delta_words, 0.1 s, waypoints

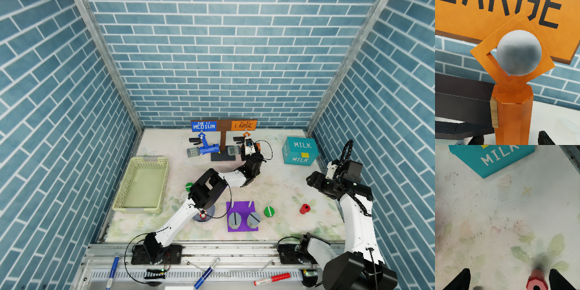R 438 708 376, 1 82 57, 87 28 -41, 72. L 175 753 641, -5 2 100, 97 -22 5, 47. Camera 883, 1 77 64, 100 -1 0

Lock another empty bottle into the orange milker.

R right 7 up 7 near 1 tipaway 1 ccw 3 open 1 L right 1 down 3 near 15 tipnear 1 cw 1 tipleft 1 open 1
